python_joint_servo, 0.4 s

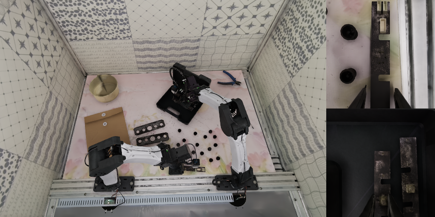R joints 25 126 95 -32 -9 -27, 463 -62 32, 32 33 -89, 79 -61 6, 19. L joints -76 96 51 -25 5 17, 69 -31 26, -3 -36 -93, -100 5 1, 40. Camera -139 38 977, 51 2 -86, -1 -100 -2
right.servo_j([0.438, 2.198, 1.651, -0.558, -0.159, -0.469])
right.gripper.move(0.019)
left.servo_j([-1.321, 1.672, 0.886, -0.435, 0.090, 0.289])
left.gripper.move(0.040)

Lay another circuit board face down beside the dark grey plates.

left.servo_j([-1.320, 1.522, 0.884, -0.436, 0.090, 0.285])
